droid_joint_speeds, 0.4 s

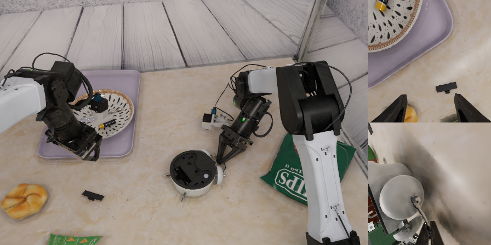R joints 4 138 98 -81 -40 -41, 327 -174 21, -44 61 -66, 34 -56 -75, 5. L joints -19 107 84 -60 5 21, 352 173 107, 10 -12 -99, -65 -76 3, 62. Camera -123 0 718, 65 -10 -75, -16 -99 0

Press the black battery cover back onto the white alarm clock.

[0.00, 0.00, 0.00, 0.00, 0.00, 0.00, 1.00, -0.13, -0.22, -0.40, 0.08, -0.09, -0.43, 0.20]
